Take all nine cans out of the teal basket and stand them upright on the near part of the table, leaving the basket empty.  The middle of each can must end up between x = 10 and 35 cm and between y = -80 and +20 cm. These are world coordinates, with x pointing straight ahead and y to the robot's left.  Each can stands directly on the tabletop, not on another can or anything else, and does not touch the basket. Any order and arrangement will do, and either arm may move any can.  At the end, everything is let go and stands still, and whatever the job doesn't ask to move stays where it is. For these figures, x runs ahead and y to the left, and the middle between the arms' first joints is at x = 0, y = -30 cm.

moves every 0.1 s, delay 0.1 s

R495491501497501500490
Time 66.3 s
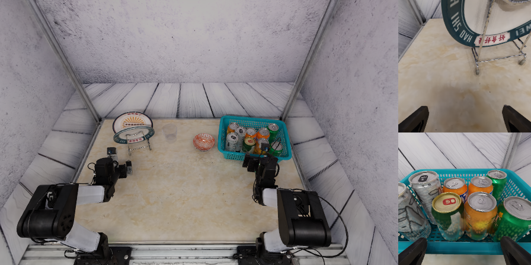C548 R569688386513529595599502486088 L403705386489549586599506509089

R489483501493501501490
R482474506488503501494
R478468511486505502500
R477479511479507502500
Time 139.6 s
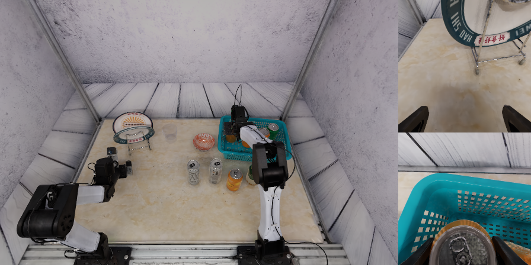C548 R547697435501573569600499500066 L403705386489549586599506509089

R500487503503501500490
R499474506507500501490
R499454508509500501490
R499434510512501501490
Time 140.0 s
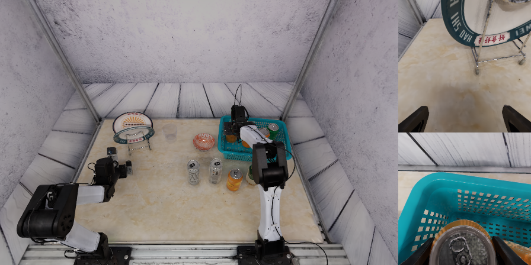C548 R547697434501573568600499500066 L403705386489549586599506509089

R499414509512501502490
R499420510513501502490
R500412506513501501490
R501413495511501501490
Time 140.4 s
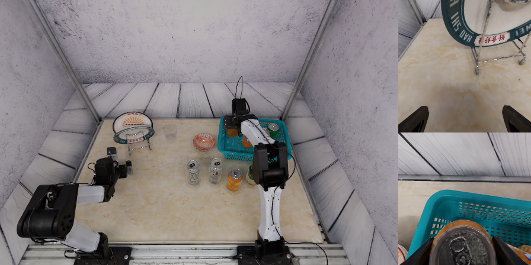C548 R547686436501572569600499500066 L403705386489549586599506509089

R501427493509501501490
R502423488510501501490
R503427480509501501490
R505428473509501501490
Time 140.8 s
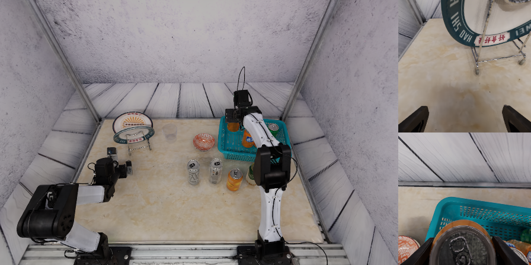C548 R548674434501572569600499500066 L403705386489549586599506509089

R506433465510501501490
R506439460511501501490
R506454456510501501490
R507466457509501501490
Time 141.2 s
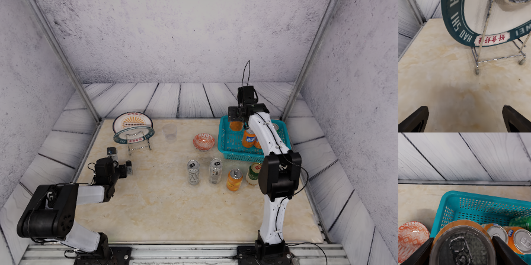C548 R549662423501571570600499500066 L403705386489549586599506509089

R507474459509502501490
R507474462510502501490
R507471464512502501490
R507468466513502501490
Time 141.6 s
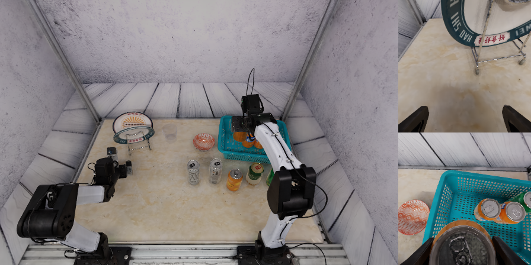C548 R551662406501574567600499500066 L403705386489549586599506509089

R507467466514502501490
R507470466513502501490
R508473465512502501490
R508476465511503501490
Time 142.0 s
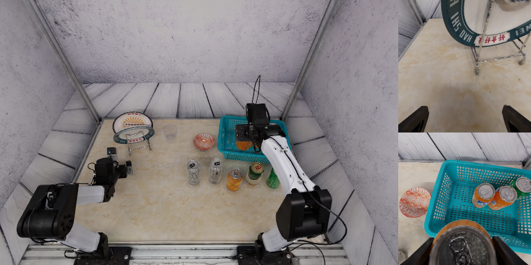C548 R552659392501573569600499500066 L403705386489549586599506509089

R509479464510503501490
R509482462509503501490
R510485460508503501490
R510486460507503500490
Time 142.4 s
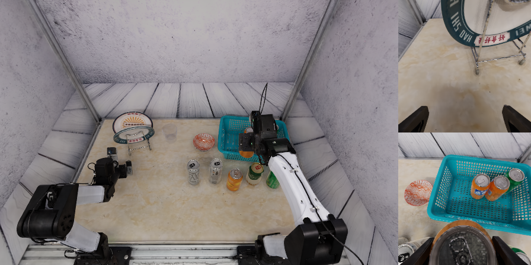C548 R553657379500570571600500500066 L403705386489549586599506509089

R510488460506503500490
R510491460506503500490
R510498460505503500490
R511504461505503500490
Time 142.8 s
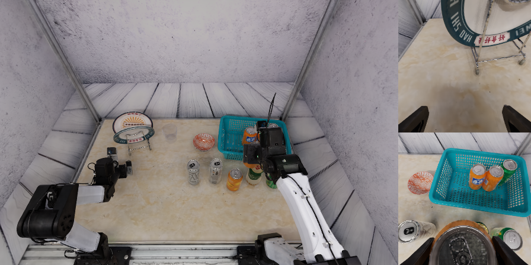C548 R555655367500569572600500500066 L403705386489549586599506509089

R510512466504503500490
R509519470505503500490
R506526479505503500490
R505530486505503500490
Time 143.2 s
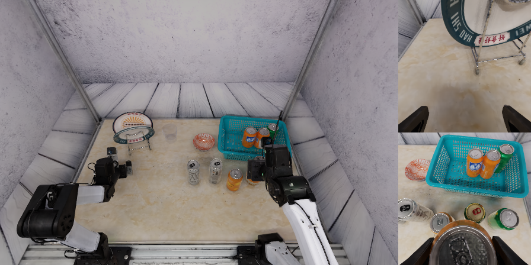C548 R557662351501570571600500499066 L403705386489549586599506509089

R504531497506503500490
R503530506508503501490
R503527512511503501490
R502525516512503501490
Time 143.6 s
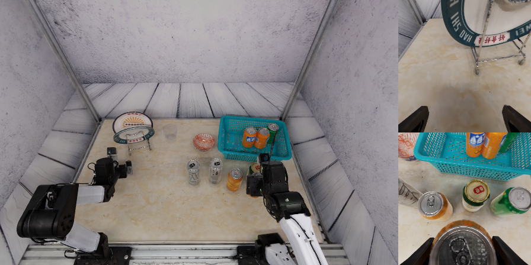C548 R558678345502574567600499499066 L403705386489549586599506509089

R502521516513502501490
R502516517512502501490
R502508517512502501490
R501502516511502501490
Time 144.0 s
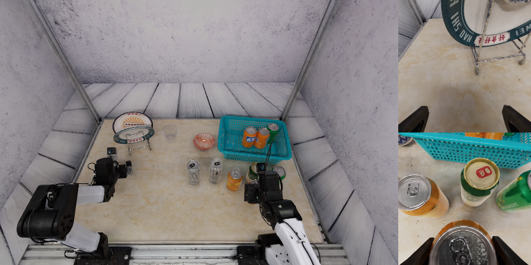C548 R558692344502575566600499498066 L403705386489549586599506509089

R500500514510501501490
R500501512508501501490
R501501511507501500490
R501499510507501500490
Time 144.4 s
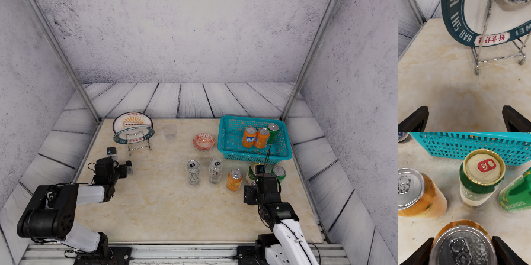C548 R558696345503575566600499497066 L403705386489549586599506509089

R501498511507501500490
R501499510507501500490
R501500510506501500490
R501500509506501500490
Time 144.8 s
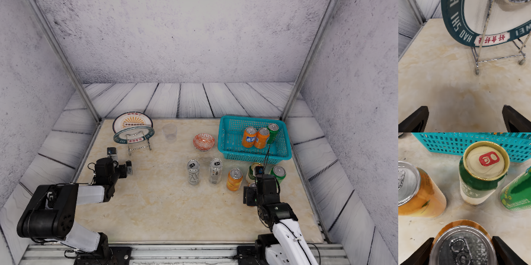C548 R558698345503576565600499497066 L403705386489549586599506509089

R501499509506501500490
R501499508506501500490
R501499507505501500490
R501499506505501500490
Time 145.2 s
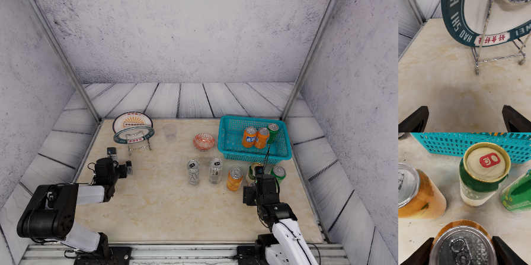C548 R558698345503575566600499497066 L403705386489549586599506509089

R501499506505501500490
R501499505505501500490
R501499504504501500490
R501500502
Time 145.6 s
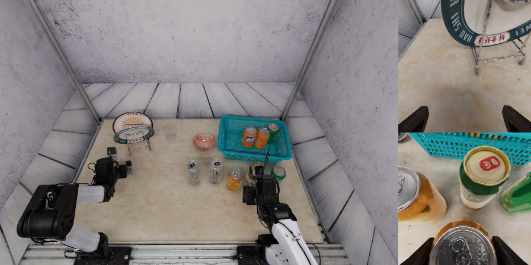C548 R558698346502573568600499497066 L403705386489549586599506509089

hold
hold
hold
hold
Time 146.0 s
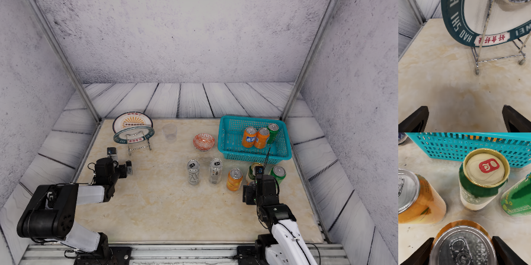C548 R558698347503572569600499497066 L403705386489549586599506509089

R501500500499500500523
R501500500499500500523
R501500500499500500520
R501500498
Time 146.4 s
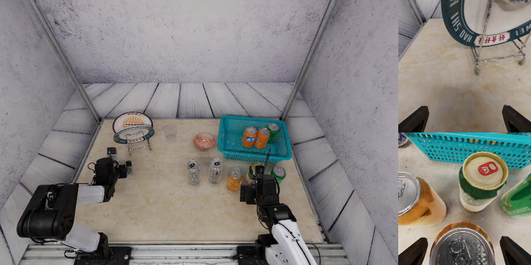C548 R558698347503571570600499497087 L403705386489549586599506509089

R500490492
R500478487
R500462489498503500500
R500452492498506500500
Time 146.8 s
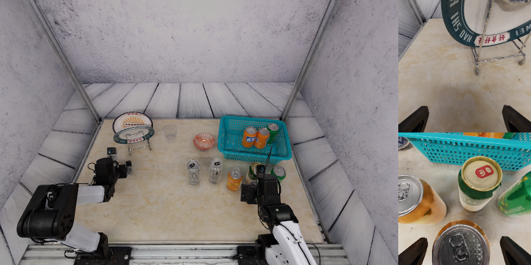C548 R559693347503570571600499496087 L403705386489549586599506509089

R500464506496510500500
R503481517494513500500
R506499527493516499500
R507502534496518500500
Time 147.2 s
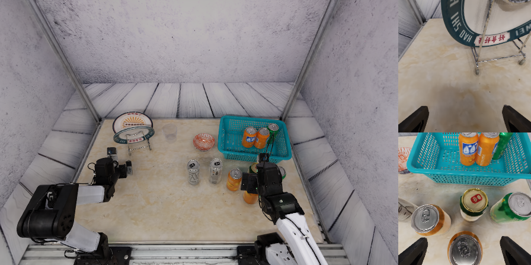C548 R558679351509569572599499488087 L403705386489549586599506509089

R505497540501519500500
R504492545504520500500
R504489547506521500500
R505489548507522500500
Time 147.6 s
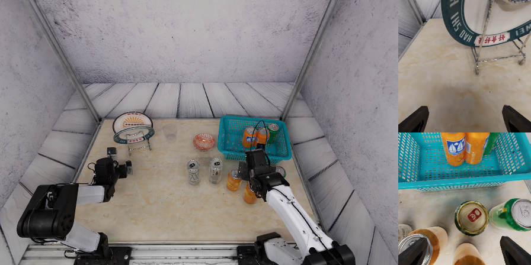C548 R560682363522573564596497472087 L403705386489549586599506509089

R505492546506523500500
R505493545506523499500
R505494544505523499500
R506496543504523499500
